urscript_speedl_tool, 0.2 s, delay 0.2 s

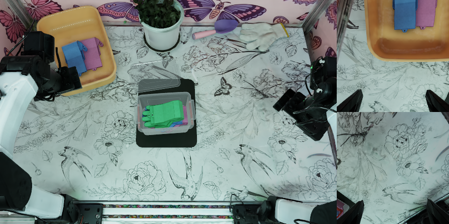R 366 689 256, 7 99 14, 73 4 -69, 91. L -328 705 369, -12 94 31, 94 1 33, 91. Camera 864, 1 93 38, 100 -1 0

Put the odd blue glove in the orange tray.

speedl(in_tool([0.000, 0.000, 0.000, 0.00, 0.00, 0.00]), a=5) # right
rq_move(0) # right
speedl(in_tool([-0.078, -0.010, -0.041, 0.01, -0.09, 0.00]), a=5) # left
rq_move(0) # left
